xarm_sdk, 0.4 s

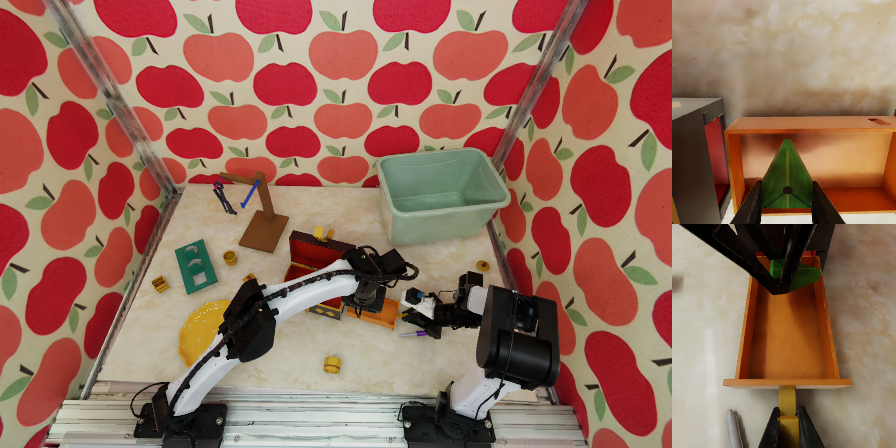R 248 -241 31, 20 75 -63, 96 -27 -2, 14. L 275 -125 53, 15 -5 -99, -27 -96 1, 33. Camera -87 -64 885, 61 2 -79, 1 -100 -1
right.set_servo_cartesian([247.8, -241.0, 31.1, -178.0, -50.9, 72.5])
right.set_gripper_position(126)
left.set_servo_cartesian([275.0, -124.5, 53.0, 179.3, -8.9, -15.5])
left.set_gripper_position(300)

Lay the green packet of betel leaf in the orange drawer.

right.set_servo_cartesian([247.6, -240.8, 30.9, -178.0, -50.9, 72.5])
right.set_gripper_position(0)
left.set_servo_cartesian([273.0, -123.1, 32.4, 179.4, -8.6, -15.0])
left.set_gripper_position(0)
